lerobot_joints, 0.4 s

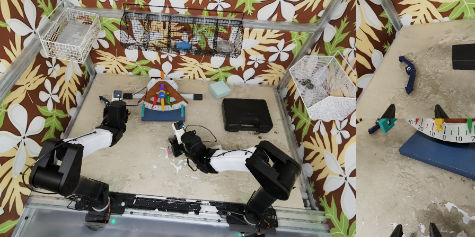R joints 54 96 39 27 11 15, 278 38 85, 64 59 -49, 61 -78 -15, 29. L joints -11 80 35 17 -34 3, 388 325 138, 82 41 -40, 29 -90 -33, 43. Camera -158 2 876, 57 2 -82, 8 -100 3
{"right_j1.pos": 54.0, "right_j2.pos": 95.8, "right_j3.pos": 39.3, "right_j4.pos": 27.3, "right_j5.pos": 10.7, "right_j6.pos": 14.9, "right_grip.pos": 31, "left_j1.pos": -10.9, "left_j2.pos": 80.3, "left_j3.pos": 34.7, "left_j4.pos": 17.3, "left_j5.pos": -34.5, "left_j6.pos": 3.4, "left_grip.pos": 45}

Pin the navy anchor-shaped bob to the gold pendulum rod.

{"right_j1.pos": 64.1, "right_j2.pos": 97.3, "right_j3.pos": 46.9, "right_j4.pos": 8.1, "right_j5.pos": 30.3, "right_j6.pos": 31.7, "right_grip.pos": 30, "left_j1.pos": -2.1, "left_j2.pos": 92.4, "left_j3.pos": 45.6, "left_j4.pos": 9.5, "left_j5.pos": -25.6, "left_j6.pos": -8.5, "left_grip.pos": 46}
